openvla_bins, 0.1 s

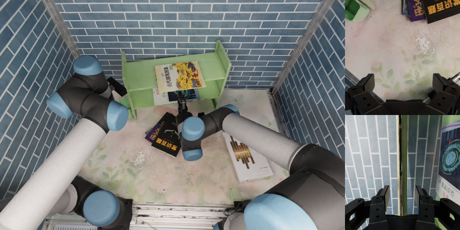R 34 -82 921, -15 -81 56, 2 56 83, 38. L -252 15 830, 1 57 82, 72 56 -41, 85. Camera 1000, -2 -55 -83

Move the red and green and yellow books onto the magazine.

128 128 128 128 128 128 115 128 128 128 128 128 128 255
